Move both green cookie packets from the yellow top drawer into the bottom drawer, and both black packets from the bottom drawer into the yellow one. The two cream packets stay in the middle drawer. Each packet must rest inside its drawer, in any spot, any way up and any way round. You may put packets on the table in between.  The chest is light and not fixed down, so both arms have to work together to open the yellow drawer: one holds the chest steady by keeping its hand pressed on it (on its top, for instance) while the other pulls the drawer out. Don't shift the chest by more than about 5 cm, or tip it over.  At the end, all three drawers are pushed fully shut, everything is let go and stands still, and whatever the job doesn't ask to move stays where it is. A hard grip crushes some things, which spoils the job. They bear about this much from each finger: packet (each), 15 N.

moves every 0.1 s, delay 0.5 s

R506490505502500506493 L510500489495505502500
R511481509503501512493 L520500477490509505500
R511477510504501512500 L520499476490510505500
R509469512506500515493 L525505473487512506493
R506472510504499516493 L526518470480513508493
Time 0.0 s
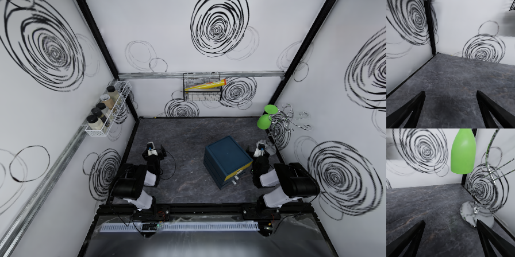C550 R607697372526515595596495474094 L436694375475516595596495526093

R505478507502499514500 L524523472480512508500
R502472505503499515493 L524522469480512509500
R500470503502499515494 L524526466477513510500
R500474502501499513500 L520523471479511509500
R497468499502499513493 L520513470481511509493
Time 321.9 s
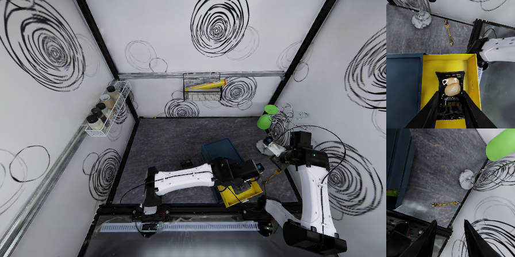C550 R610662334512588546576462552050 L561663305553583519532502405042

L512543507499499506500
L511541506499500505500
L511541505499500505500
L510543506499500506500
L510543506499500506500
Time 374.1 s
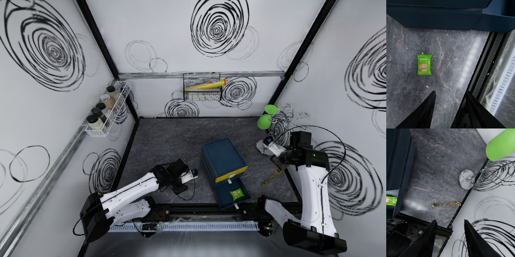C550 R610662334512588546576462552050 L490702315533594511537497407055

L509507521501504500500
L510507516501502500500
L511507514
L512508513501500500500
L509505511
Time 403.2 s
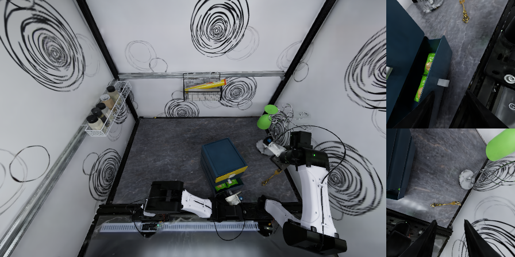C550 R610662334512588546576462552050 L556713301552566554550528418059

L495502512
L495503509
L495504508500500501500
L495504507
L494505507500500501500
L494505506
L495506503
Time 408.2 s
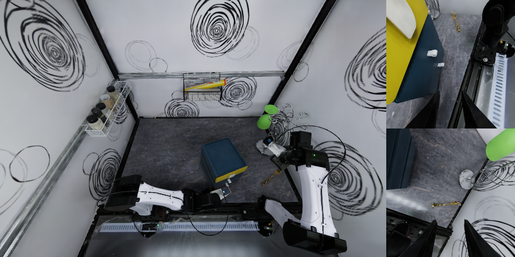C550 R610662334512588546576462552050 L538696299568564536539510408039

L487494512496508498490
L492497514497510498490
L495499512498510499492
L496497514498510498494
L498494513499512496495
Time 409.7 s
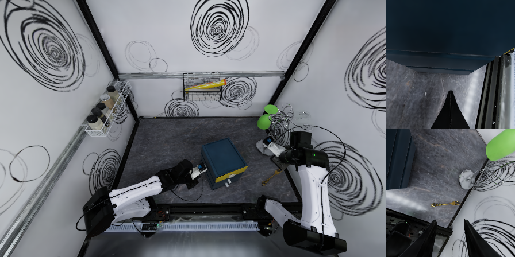C550 R610662334512588546576462552050 L514696323567568528539499408000

L527479497502507492500
L528478498502507492500
L527478497502506492500
L523478496503506491500
L521479494502506492500
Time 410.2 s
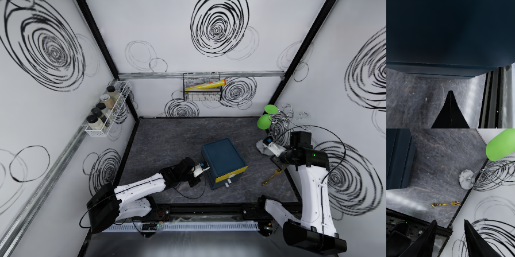C550 R610662334512588546576462552050 L517695325568567527538499407000

L519480495502505492500
L518481495502505492500
L518481495502505492500
L518481495502505493500
L515483495501505493500
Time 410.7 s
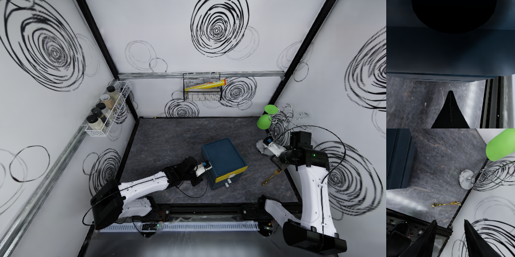C550 R610662334512588546576462552050 L520694326569567527537499407000

L511487497501504495500
L505494497500502497500
L502499497
hold
hold
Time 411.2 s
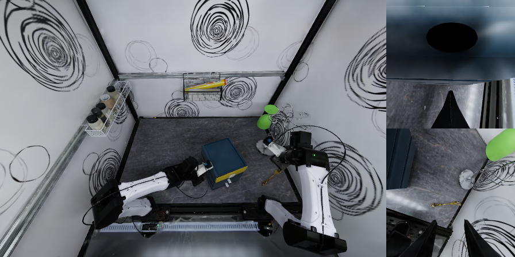C550 R610662334512588546576462552050 L523692326572564526535500406000

hold
hold
L502501502
L505500504
L508500505
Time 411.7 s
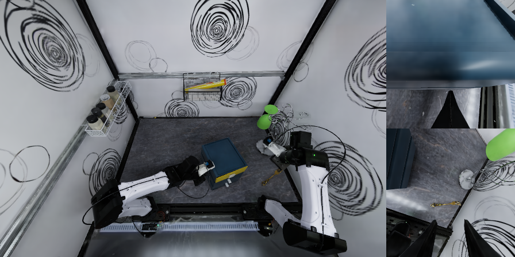C550 R610662334512588546576462552050 L525689325575561525532499405000

L510498506
L510498506
L510497506
L511496506
L511495507
L512494508
L512493508502500498500
L513493509502499497500
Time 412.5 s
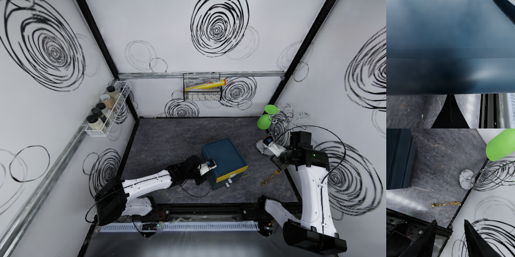C550 R610662334512588546576462552050 L527690326574563524532498405000

L513492509503499497500
L513492509503499497500
L514491510503499497500
L514491510503499497500
L514491511504499497500
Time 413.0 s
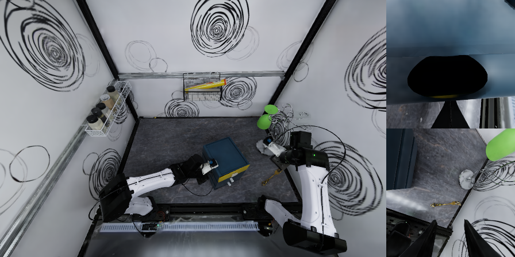C550 R610662334512588546576462552050 L530691327573564523532497405000

L513491511504499496500
L513491511504499496500
L511491510504499496500
L510490509504499496500
L509490508504499496500
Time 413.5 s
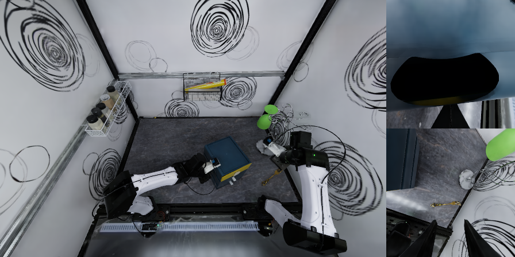C550 R610662334512588546576462552050 L533692328573565522531496405000

L508490508504498496500
L508490508504498496500
L508490508504499496500
L507490508504499497500
L506491507503499497500
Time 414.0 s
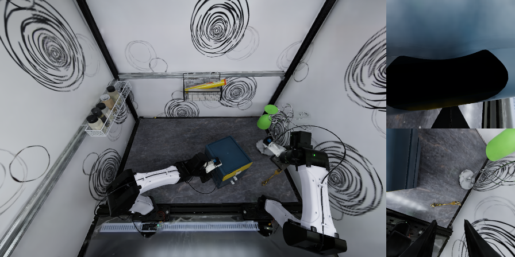C550 R610662334512588546576462552050 L534692328573565521531496405000

L504492506503499497500
L503493504503499498500
L502494503
L501496502
L500497501
hold
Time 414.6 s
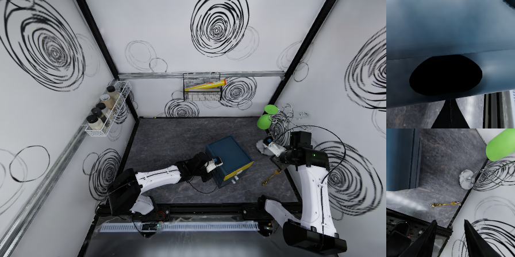C550 R610662334512588546576462552050 L536691329574564522531497405000

hold
hold
L492499495
L485498490
L477498485
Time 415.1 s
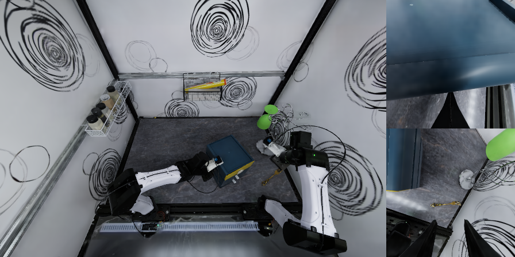C550 R610662334512588546576462552050 L537690330574562524532498405000

L469504480
L463514469494501509500
L459519462491501515500
L463524464489501517500
L468523457489499521500
L475521453489496524500
L487517450491494524500
L492515460494491522500
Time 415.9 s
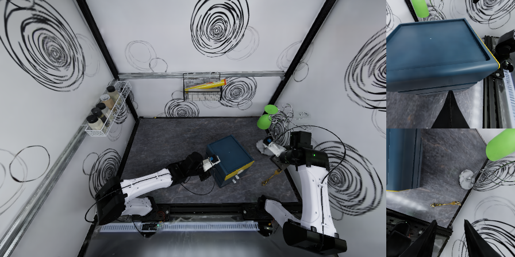C550 R610662334512588546576462552050 L532678328580552530533503406000

L491521474495489522500
L485533489496489522500
L482534492497490521500
L482531491498491520500
L486526488498494518500
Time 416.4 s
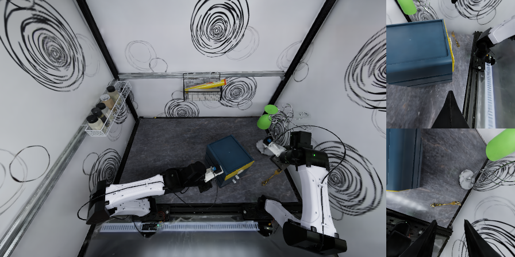C550 R610662334512588546576462552050 L532671310577559525529502404000

L487524490498494517500
L484527494498495517500
L483527494499495517500
L483527494499496517500
L483527494499496517500
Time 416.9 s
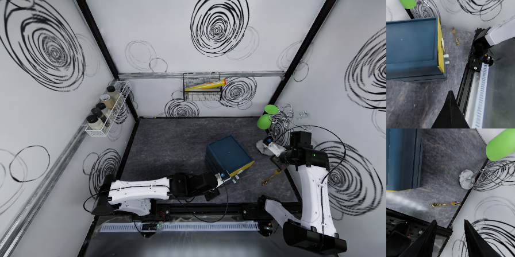C550 R610662334512588546576462552050 L536669303570565530537503407000

L483526494499496516500
L481527497500497516500
L480528499500498516500
L479529501500498515500
L479529500500498515500
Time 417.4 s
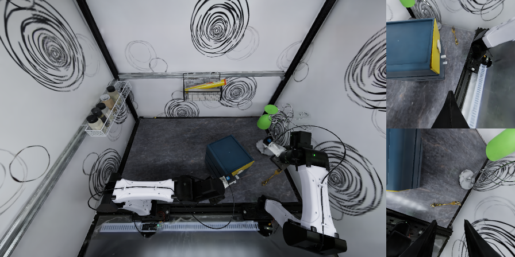C550 R610662334512588546576462552050 L539668300567567532540504408000

L479528500499499515500
L479528500499499515500
L480526500499499514500
L483522500500499512500
L486517500500500509500
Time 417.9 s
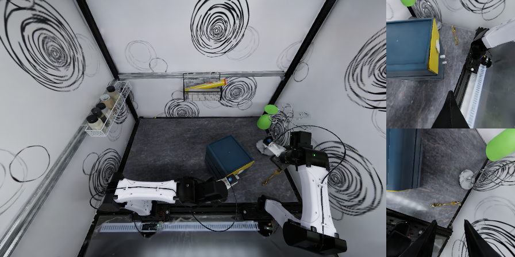C550 R610662334512588546576462552050 L540668299565568533541504409000

L489513500500500506500
L493510500500500504500
L496505500
hold
hold
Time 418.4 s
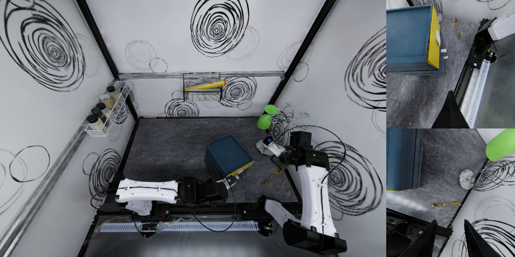C550 R610662334512588546576462552050 L537672299559573533542507410000

hold
hold
hold
hold
hold
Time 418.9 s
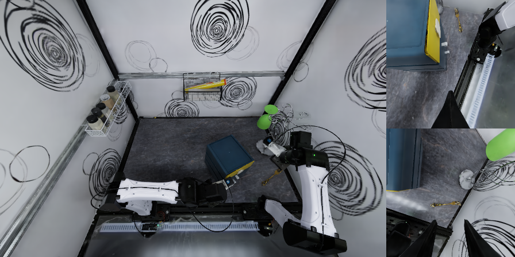C550 R610662334512588546576462552050 L535675299555576533542509410000

L515499506501497500500
L528500511503494501500
L536499514503493501500
L541495517504492500500
L542491519504490499500
L539490520504490499500
L537494523504490500500
L534498525504490502500
L527498522504492502500
L525498522503494502500
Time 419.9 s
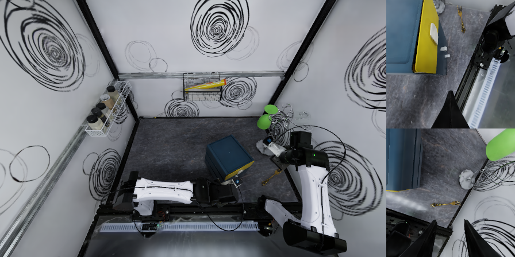C550 R610662334512588546576462552050 L545678302550578538545514412000

L522499523502495502500
L525498525501496501500
L523500525
L516501519
L508501516
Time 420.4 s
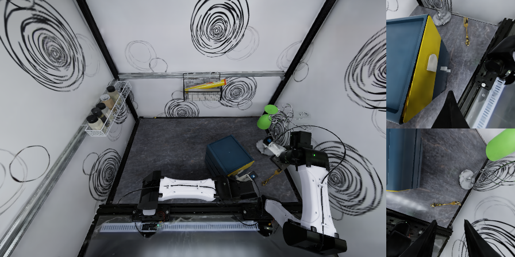C550 R610662334512588546576462552050 L560677308547576546553518417000

L503500515
L499500515
L499500515
L500500511
L500500508
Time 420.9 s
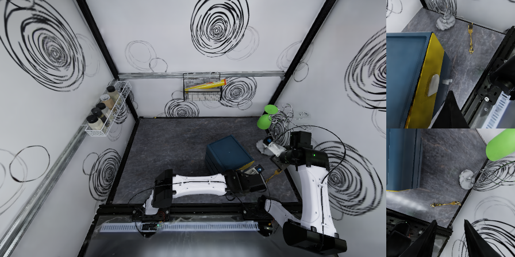C550 R610662334512588546576462552050 L569677315545575549557518420000

L500500506
L500500507
L499500508
L498499509
L498499509
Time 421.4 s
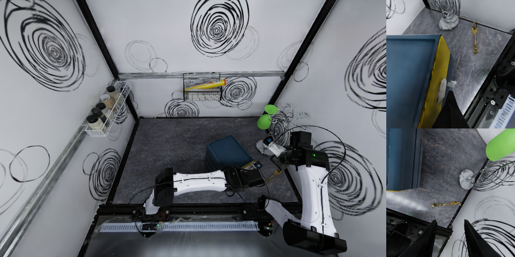C550 R610662334512588546576462552050 L568677320543575550558520421000

L499497506
L500496504
L501495502
L501494502
L501493503
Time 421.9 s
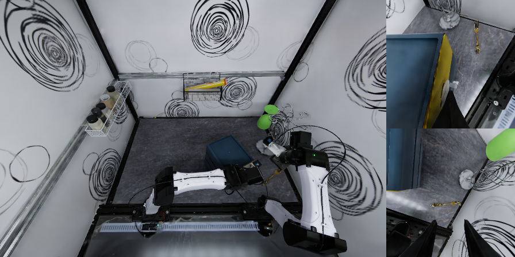C550 R610662334512588546576462552050 L567678322542576550557520421000

L501493503
L501493503
L500494502
L500494501
L500494501
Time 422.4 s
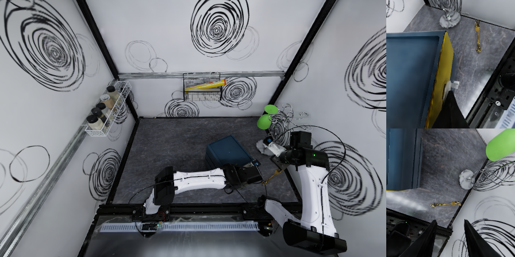C550 R610662334512588546576462552050 L567679322542576549557520420000

L500496501
hold
hold
hold
L499500502
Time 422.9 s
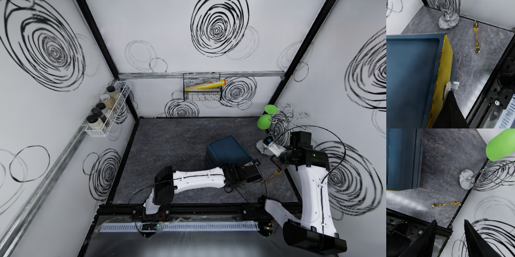C550 R610662334512588546576462552050 L567678323543576548556519419000

L499500502
L498500503
L498500503
L499500502
hold
L499501501
L499501501
L499501501
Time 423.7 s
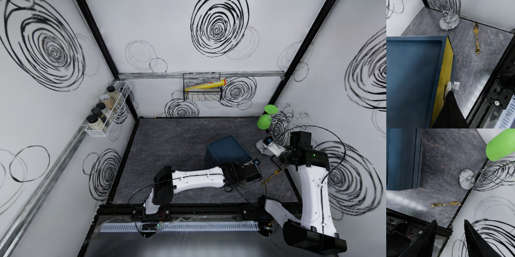C550 R610662334512588546576462552050 L567677323544576548556519420000

L499501501
L499501501
L499501501
L499501501
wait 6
L501501495500502501500
L503501488500503501500
L506501476500506501500
L510501463500508501500
L512501453500511501500
L513501448500512500500
L510501457500510500500
L507500465500508500500
L506498471500506500500
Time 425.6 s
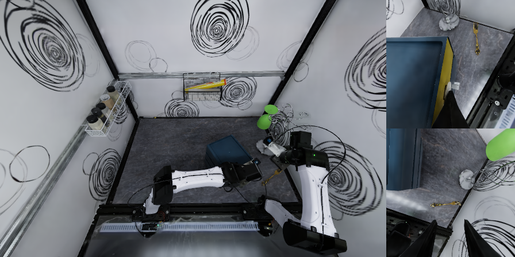C550 R610662334512588546576462552050 L568677322544576548555519419000

L506498473500506499500
L505498473500506499500
L505498476500505499500
L505497478500505499500
L505497480500504499500
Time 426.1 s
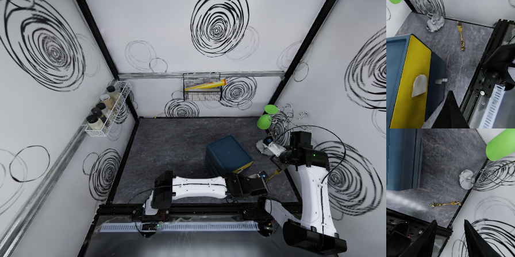C550 R610662334512588546576462552050 L571678308549576543546520413000

L504497480500504499500
L504497480500504499500
L504497481500504499500
L504497484500503499500
L503497487
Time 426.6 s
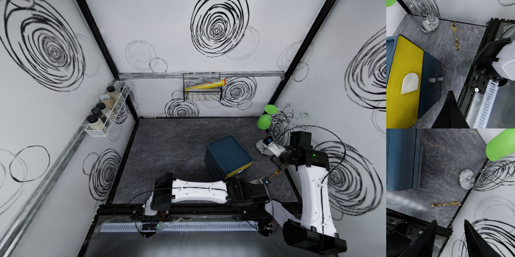C550 R610662334512588546576462552050 L572678303551576541542520411000

L503497488
L503497489
L503497489
L503497490
L502497494
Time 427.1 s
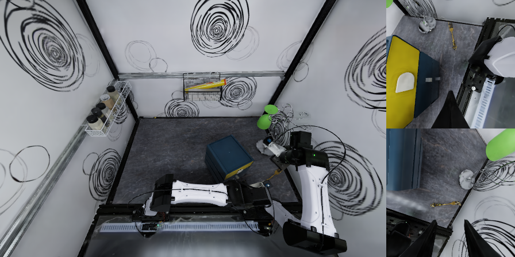C550 R610662334512588546576462552050 L572678300551576539540520410000

L502497498
L502497501
L502497501
L501498501
hold
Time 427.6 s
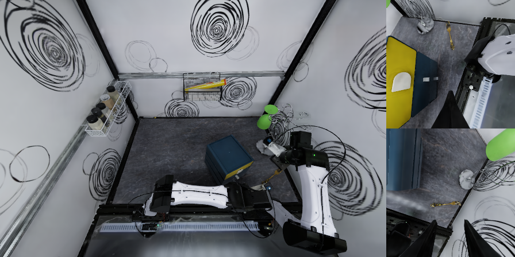C550 R610662334512588546576462552050 L573678297552576538538520410000

hold
hold
hold
hold
hold
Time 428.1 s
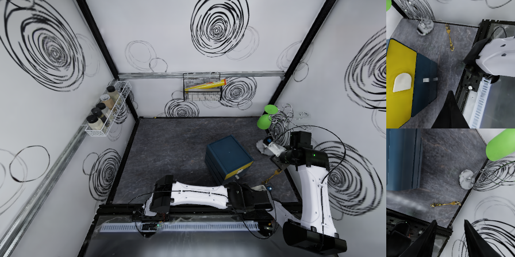C550 R610662334512588546576462552050 L573677297553575539538520410000

L499514505502495499521
L498527509505491498521
L496540513508486497535
L495546513509484497522
L499544512509485495528
L502545512509485494517
L501550512507489496512
L499552511505492498500
L498550510503496499500
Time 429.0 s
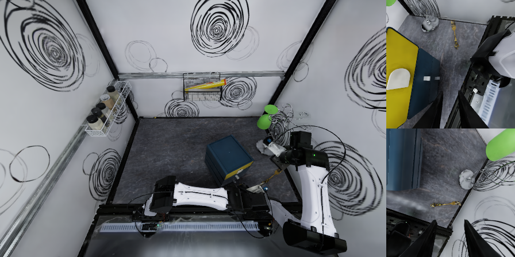C550 R610662334512588546576462552050 L571683300550573546545524414035

L498547509501497499500
L498548509
L497549510
L497540510
L494529514501497501500
